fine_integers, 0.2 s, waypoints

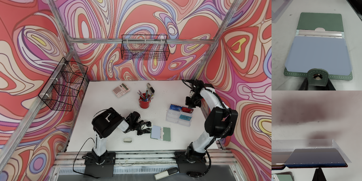R 319 -355 135, 2 -2 -100, -30 -95 1, 0. L 184 -41 13, -10 -85 -51, -99 11 2, 21. Camera -124 74 888, 63 -1 -77, -2 -100 1
31851,-35544,13484,30918,-4781,417,0,18367,-4090,1293,14981,-16431,8287,2078

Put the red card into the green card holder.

31778,-35568,12781,30965,-4786,271,0,18368,-4092,1293,14990,-16430,8298,1388
